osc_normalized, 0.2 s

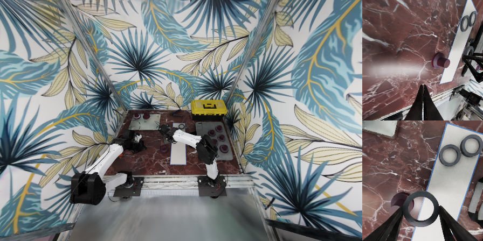R 302 21 91, 35 11 -93, 27 -96 -1, 65. L 223 211 103, 23 -45 -86, 21 -84 50, 0. Camera -110 -56 888, 62 -2 -79, -2 -100 2

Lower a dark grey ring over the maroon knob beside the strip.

[-0.110, 0.116, 0.006, -0.001, -0.001, 0.004, 0.48, 0.000, -0.005, -0.022, 0.000, 0.008, 0.012, 1.00]
